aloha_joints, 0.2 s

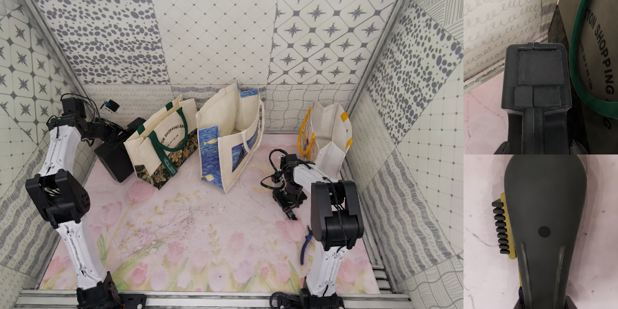R joints 6 109 71 -52 0 -20, 330 -275 17, -3 0 -100, 42 -91 -1, 26. L joints 16 129 129 -54 35 40, 560 368 204, 61 -43 -66, -58 -82 0, 45. Camera -112 -74 885, 63 2 -77, 1 -100 -1
[0.279, 2.256, 2.246, -0.941, 0.614, 0.702, 0.48, 0.097, 1.906, 1.239, -0.912, 0.006, -0.351, 0.27]

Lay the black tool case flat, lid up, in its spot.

[0.269, 2.300, 2.248, -0.905, 0.592, 0.680, 0.48, 0.097, 1.906, 1.239, -0.912, 0.006, -0.351, 0.00]
